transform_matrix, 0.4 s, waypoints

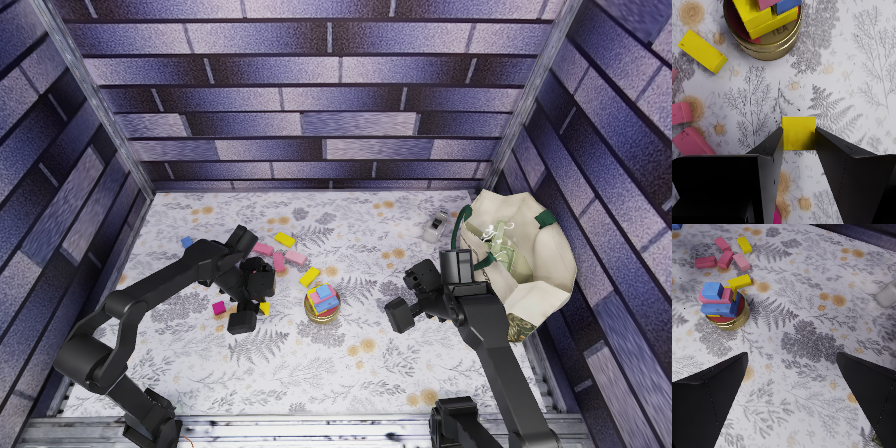R 249 -235 173, 54 33 -78, 50 -87 -2, 82. L 268 116 83, -1 -34 -94, -100 -1 1, 25. Camera -129 -65 888, 64 0 -77, -1 -100 0
right matrix: 0.677 0.499 0.541 0.249 0.378 -0.866 0.326 -0.235 0.631 -0.016 -0.775 0.173; gripper: 0.082
left matrix: 0.011 -1.000 -0.011 0.268 -0.940 -0.006 -0.340 0.116 0.340 0.014 -0.940 0.083; gripper: 0.025

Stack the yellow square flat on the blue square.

right matrix: 0.675 0.501 0.542 0.249 0.380 -0.866 0.326 -0.235 0.632 -0.015 -0.775 0.173
left matrix: 0.371 -0.921 0.116 0.287 -0.865 -0.389 -0.317 0.017 0.337 0.018 -0.941 0.128; gripper: 0.020
